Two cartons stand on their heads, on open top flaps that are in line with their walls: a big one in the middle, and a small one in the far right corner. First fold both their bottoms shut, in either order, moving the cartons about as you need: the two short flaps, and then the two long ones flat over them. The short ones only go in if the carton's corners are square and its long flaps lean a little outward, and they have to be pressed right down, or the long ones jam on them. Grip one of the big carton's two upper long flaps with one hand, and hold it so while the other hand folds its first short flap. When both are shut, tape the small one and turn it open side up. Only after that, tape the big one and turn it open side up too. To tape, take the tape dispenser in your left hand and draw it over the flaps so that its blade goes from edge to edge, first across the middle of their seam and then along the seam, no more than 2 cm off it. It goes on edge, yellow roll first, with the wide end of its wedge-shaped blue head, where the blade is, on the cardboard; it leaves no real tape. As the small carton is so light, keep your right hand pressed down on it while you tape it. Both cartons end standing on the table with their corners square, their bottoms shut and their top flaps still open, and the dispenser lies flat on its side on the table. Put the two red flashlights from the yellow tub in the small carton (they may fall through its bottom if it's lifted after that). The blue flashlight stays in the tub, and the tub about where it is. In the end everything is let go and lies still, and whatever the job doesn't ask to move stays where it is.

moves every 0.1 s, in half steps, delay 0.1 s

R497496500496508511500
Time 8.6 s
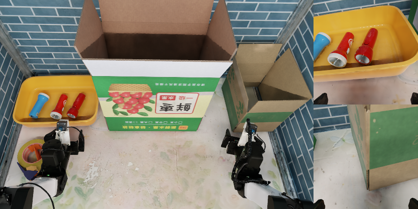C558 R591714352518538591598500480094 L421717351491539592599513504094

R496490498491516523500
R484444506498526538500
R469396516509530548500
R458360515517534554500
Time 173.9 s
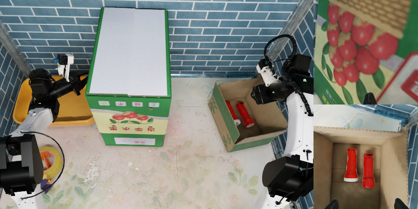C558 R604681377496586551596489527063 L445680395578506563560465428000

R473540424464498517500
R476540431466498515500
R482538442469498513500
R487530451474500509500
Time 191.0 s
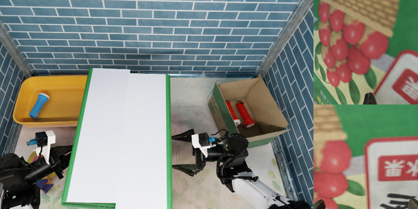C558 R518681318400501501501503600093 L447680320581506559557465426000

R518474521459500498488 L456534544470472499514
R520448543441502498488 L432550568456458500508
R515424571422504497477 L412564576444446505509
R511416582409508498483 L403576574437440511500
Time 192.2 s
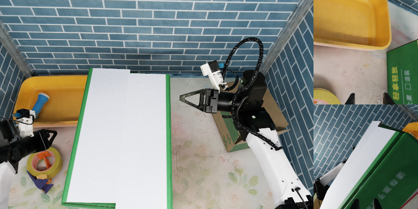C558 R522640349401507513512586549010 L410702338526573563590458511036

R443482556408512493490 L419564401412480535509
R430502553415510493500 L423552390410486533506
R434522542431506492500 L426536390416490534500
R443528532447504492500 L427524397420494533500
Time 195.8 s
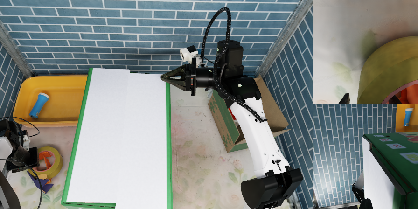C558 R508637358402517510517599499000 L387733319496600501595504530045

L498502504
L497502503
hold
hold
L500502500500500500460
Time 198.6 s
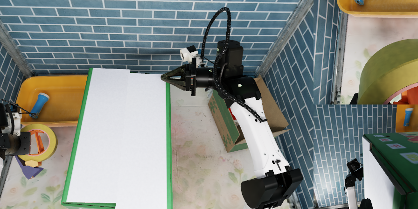C558 R508637358402517510517599499000 L398677323476587543597520513024

L534282531575522534490
L539278528577520532490
L539272525579520533490
L544268518581518531490
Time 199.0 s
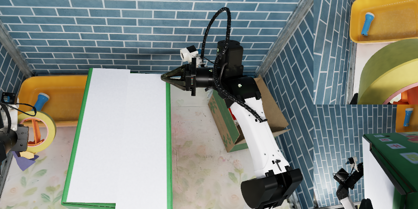C558 R508637358402517510517599499000 L403658325472574562595529508024

L549264511583518530490
R500502500501498502500 L554260505586518527490
R500506500503498500500 L558256498589518525490
R503512497504500502500 L563258489590518524490
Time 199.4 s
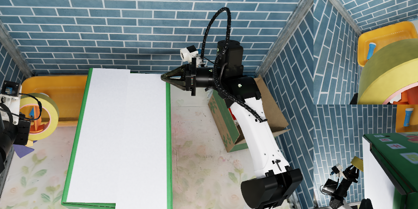C558 R508637359402517510517599499000 L412637327473555579592540504024

R506518495506500500500 L570256481592518520490
R506532495499502498500 L579270476591520515490
R508530494497502497500 L584280469591520510490
R507540496488504495500 L595312464585520505490
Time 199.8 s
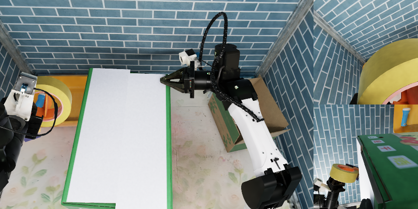C558 R508641359402517510517599499000 L430617328484529594585553498024

R507566502475506489500 L602338459578522500490
R504584507468506487500 L596370453567520493490
R505600512462508485500 L585386449557518487490
R504606515457508483500 L560398453549512480490
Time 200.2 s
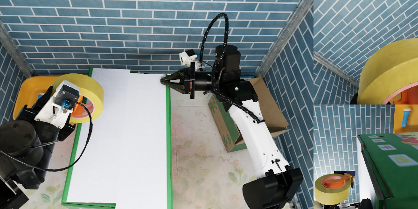C558 R508641359402516510517599500000 L451611326500513599577563491024

R504612515453510482500 L536404459542508475490
R503614519453510482500 L507410471537502472490
R502616522452510480500 L489414478531498472490
R504620523451512481500 L480410480528498468490
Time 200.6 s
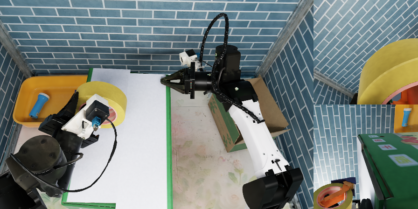C558 R508641359402516510516599500000 L462612323507507599572568489024

R504622523451512481500 L479410478527500467490
R504622523452512480500 L480412480527500467490
R504622523455512480500 L482412479527502467490
R504622523455512480500 L482412479527502467490
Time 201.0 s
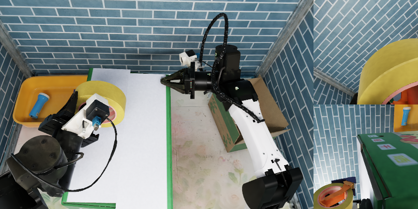C558 R508641359402517509517599498000 L462611324507507600572568490024

R504622523455512480500 L482412479527502467490
R504622523455512480500 L482416479526502468490
R504622523455512480500 L482422479524502469490
R504622523455512480500 L482432481521500475490
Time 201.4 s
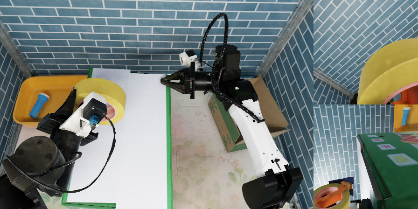C558 R508641359402517509517599498000 L461607323507502600576564493024

R504622523455512480500 L487450487515500480490
R504622523455512480500 L496470495510500487490
R504622523455512480500 L505492503503502495490
R504622523455512480500 L509506505
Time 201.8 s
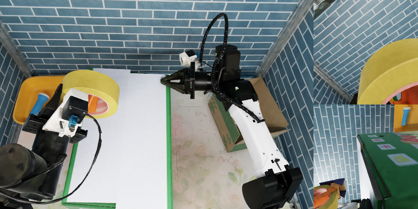C558 R508641359402517509517599498000 L458599320506494600582558499024

R504620523455512480500 L511512507
R504622523455512480500 L509512505
R504622523455512480500 L509512505
R504622523455512480500 L508512506
R504620523455512480500 L508512506
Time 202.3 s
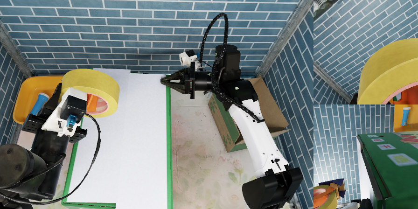C558 R508641359402517509517599498000 L458599320506493600582557499024

R504622523455512480500 L509512505
R504622523455512480500 L508510504
R504622523455512480500 L504508502
R504622523455512480500 L501506502
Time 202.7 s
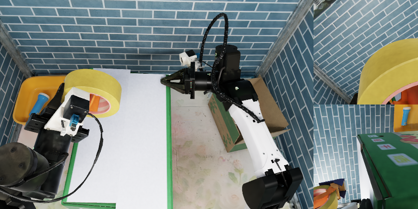C558 R508641359402517509517599498000 L460600321507494600582557498024

R504620523455512480500 L502506499
R504622523455512480500 L500504500
R504622523455512480500
R504622523455512480500
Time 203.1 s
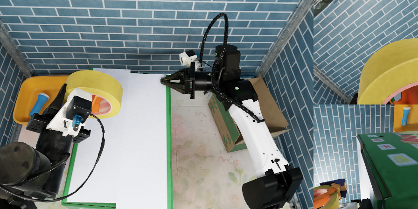C558 R508641359402517509517599498000 L460601321508495600581558497024

R504622523455512480500
R504622523455512480500
R504620523455512480500 L496502498505498496490
R504622523455512480500 L495506497506498492490
R504622523455512480500 L489534496506498492490
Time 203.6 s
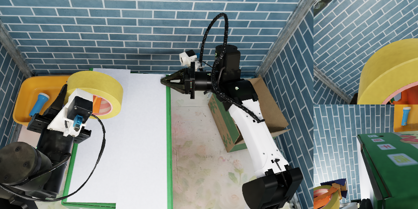C558 R508641359402517509517599498000 L461603322508496600581559496024

R504622523455512480500 L481550493506498492490
R504622523455512480500 L479554491505498493490
R504622523455512480500 L481544493503498495490
R504622523455512480500 L486530499500496497490
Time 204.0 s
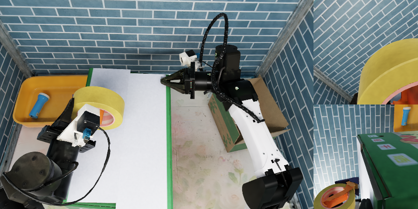C558 R508641359402517509517599498000 L460615321508497600580560495024

R504622523455512480500 L494542505491496505490
R504620523455512480500 L503546510488494510490
R504620523455512480500 L509550514486496512490
R504622523455512480500 L524540514490496506490
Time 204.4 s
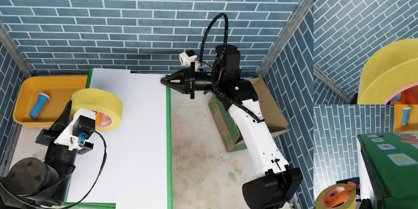C558 R508641359402517509517599498000 L459615320508495600581558496024

R504620523455512480500 L538530515494498502490
R504622523455512480500 L553522513494498500490
R504620523455512480500 L562510505497502497490
R504620523455512480500 L586508503498508494490
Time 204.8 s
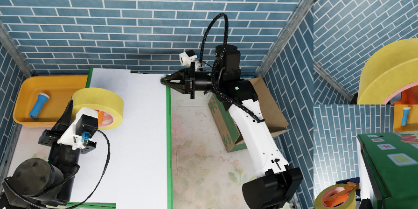C558 R508641359402517509517599498000 L460615320504494600582557500024

R504620523455512480500 L605506501498512491490
R504620523455512480500 L621510501498514491490
R504620523455512480500 L622514499497514490490
R504620523455512480500 L628520500495516491490
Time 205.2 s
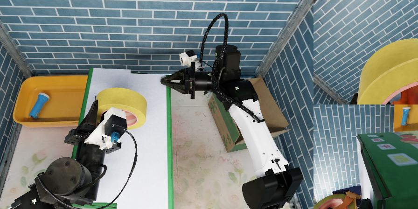C558 R508642359402517509517599497000 L477615321508494599583556497024

R504620523455512480500 L632520496494518490490
R504620523455512480500 L638524497493520488490
R502620524456510482500 L638526494491522486490
R502620524458510481500 L644528491490528485490
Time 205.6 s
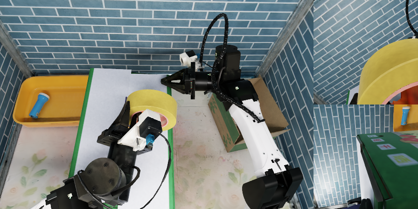C558 R508642359402517509517599497000 L493615320514494599584553492024

R501618523458510481500 L653530489489536483490
R501618523458510481500 L657538491487538485490
R502618522458512481500 L658544490486540486490
R502618522458510481500 L641546491485536492490
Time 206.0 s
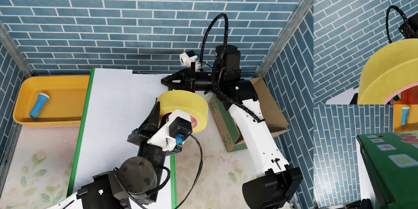C558 R509642359402517509517599497000 L510614320522494597588544483024

R501618523458510481500 L625550494485532497490
R500616521458510481500 L586536493488524505490
R500616521458510481500 L551522496491514511490
R500616521458510481500 L528488500496514514490
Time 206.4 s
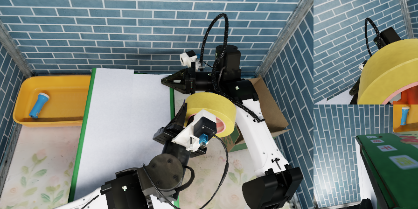C558 R509642359402517509517599497000 L525617320533496594588538471024

R502616522458510481500 L508432504500516503490
R501616523458512481500 L491390511505536493490
R500616521458510481500 L484380521508554491490
R500616521458510481500 L459398542509568495490
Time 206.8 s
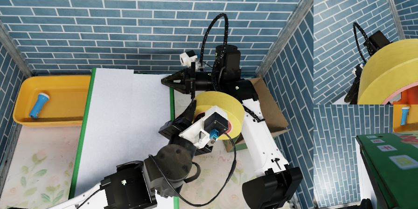C558 R509642359402517509517599497000 L528609323546498589581541459024

R500616521458510481500 L440416550510574499490
R502616522458512481500 L434438555513578503490
R502616522458512481500 L436446551514582501490
R502616522458512481500 L434442537524584498490
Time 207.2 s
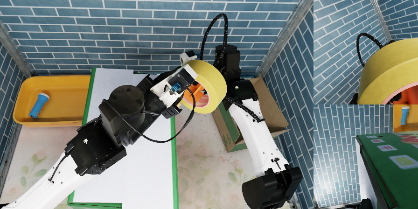C558 R508642359402517509517599497000 L517605339565500576568543441024

R502616522458512481500 L433440530535586495490
R502616522458512481500 L433472530533580499490
R502616522458512481500 L432498534530576501490
R502616522458512481500 L431516529524562504490
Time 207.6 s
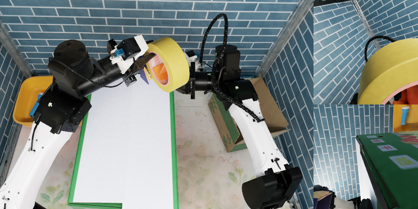C558 R508642359402517509517599497000 L501601353586493551548548426024

R502616522458512481500 L428518523519552505490
R502616522458512481500 L441506513517536504490
R502616522458512481500 L451498510515522503490
R502616522458512481500 L473488499511512501490
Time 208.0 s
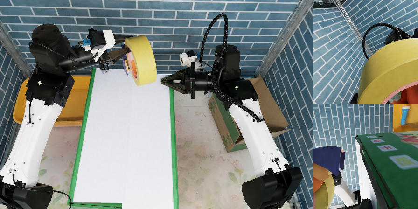C558 R508642359402517509517599497000 L488607362595493531530552420024

R502616522458512481500 L489486493507506499490
R502616522458512481500 L496488495
R502616522458512481500 L496492501
R502616522458512481500 L497494505
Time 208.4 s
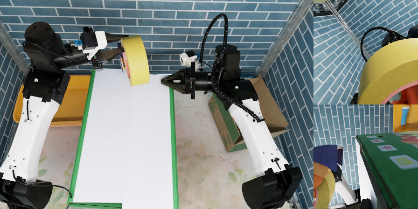C558 R508642359402517509517599497000 L487606361596491525526557422024

R502616522458512481500 L495496507
R502616522458512481500 L496498508
R502616522458512481500 L495502509496496501490
R502616522458512481500 L496504511494496500490
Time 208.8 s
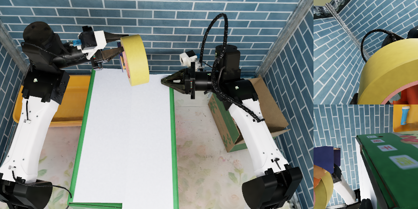C558 R508642359402517509517599497000 L487605360596491525526557422024

R502616522458512481500 L496506511494496500490
R502616522458512481500 L496508511496496501490
R502616522458512481500 L498508510
R502616522458512481500 L498506507
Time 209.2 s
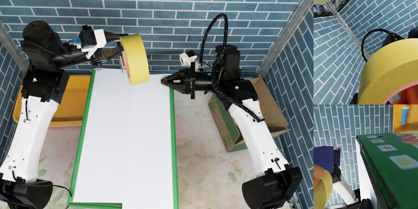C558 R508642359402517509517599497000 L486605361596492526526555421024

R502616522458512481500
R502616522458512481500 L499496498
R502616522458512481500 L499494496
R502616522458512481500 L502494496
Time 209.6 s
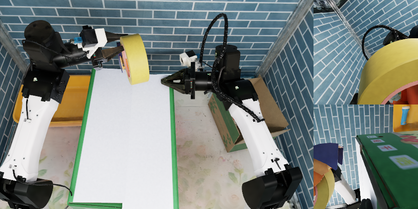C558 R508642359402517509517599497000 L486606362596492527527554421024

R502616522458512481500 L502496496
R502618522458512481500 L500498497
R502616522458512481500
R502616522458512481500
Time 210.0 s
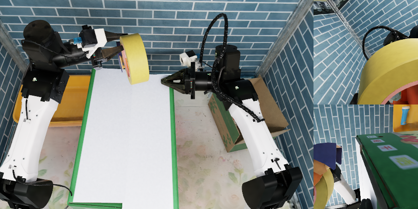C558 R508642359402517509517599497000 L486606362596492527527555421024

R502616522458512481500 L504522499497504505490
R502616522458512481500 L510544499492508512490
R502616522458512481500 L515564503487512516490
R502616522458512481500 L518576506484514516490
R502616522458512481500 L518584509476512512490
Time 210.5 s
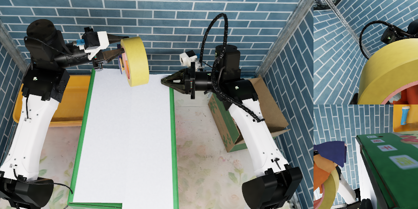C558 R508642359402517509517599497000 L487611363596498526523555420024

R502616522458512481500 L515586508471510509490
R502616522458512481500 L514572501473510505490
R502616522458512481500 L514564498471510503490
R502616522458512481500 L518552477473512502490
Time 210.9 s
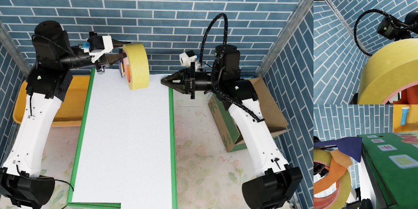C558 R508642359402517509517598497000 L487615364597500525521554419024

R502616522458512481500 L519538458476514502490
R502616522458512481500 L517536442474514503490
R502616522458512481500 L518534431471516503490
R502616522458512481500 L516538413469516503490
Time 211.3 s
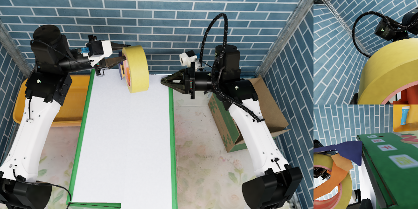C558 R508642359402517509517598497000 L487615361597499525521556420024

R502616522458512481500 L516540401466518503490
R502616522458512481500 L516544379460522502490
R502616522458512481500 L518548362453528503490
R504616523458512481500 L517554352450532503490
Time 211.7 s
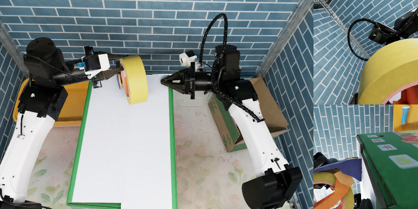C558 R508642359402517509517599497000 L486615348596499526522558421024

R504618523458512481500 L516558348446534504490
R504618523458512481500 L515560347446534504490
R502616524458512481500 L514560345444536505490
R504616523458512481500 L512560344444538505490
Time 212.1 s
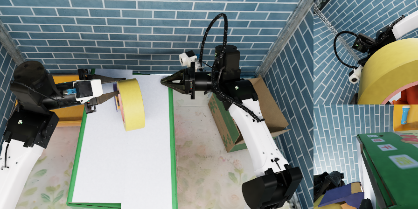C558 R508642359402517508517599497000 L486615332597499522519555419024

R502616524458512481500 L511560345443540506490
R502618524458512481500 L509560346443542506490
R502616524458512481500 L507558346443544506490
R502616524458512481500 L505558347441544508490
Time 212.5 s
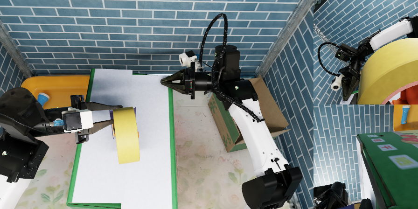C558 R508642358402517508517599497000 L485615312599499515513552416024

R502616524458514481500 L504556346442546509490
R502616524458514481500 L503554348444548511490
R503618526458514481500 L500554351447548511490
R502618524456514479500 L500552357448546512490
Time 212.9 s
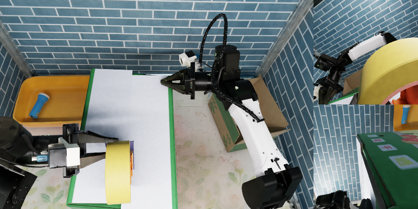C558 R508642358402517508516599497000 L484615290600499502502547412024

R503618526456514479500 L498548361451544513490
R503618526456514479500 L500546367453542513490
R503616526458514481500 L501544377458536515490
R503616526458514481500 L499534399465532514490
